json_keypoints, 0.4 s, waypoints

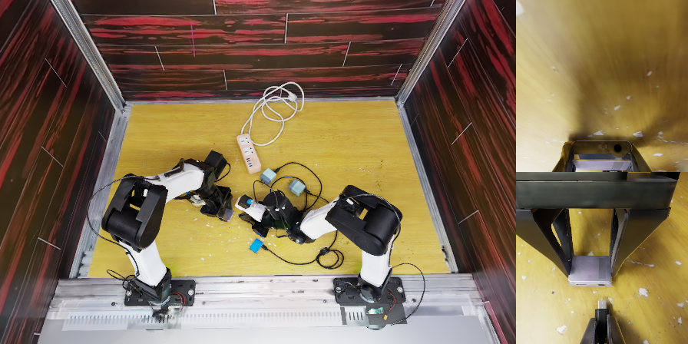R 229 59 18, 31 77 -56, 93 -38 -1, 10. L 242 121 15, -15 -32 -93, 93 -37 -2, 40. Camera -143 12 951, 50 0 -86, -1 -100 -1
{"right": {"points": [192.0, -33.6, 85.5, 215.1, 64.5, 18.6, 242.8, 53.1, 18.2]}, "left": {"points": [260.9, 159.1, 126.9, 270.0, 109.4, 14.0, 214.8, 131.8, 15.5]}}

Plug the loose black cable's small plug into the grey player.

{"right": {"points": [194.8, -20.3, 85.3, 224.5, 75.1, 18.1, 242.9, 67.2, 18.0]}, "left": {"points": [255.7, 161.2, 117.2, 247.0, 125.2, 2.6, 228.5, 132.8, 3.4]}}
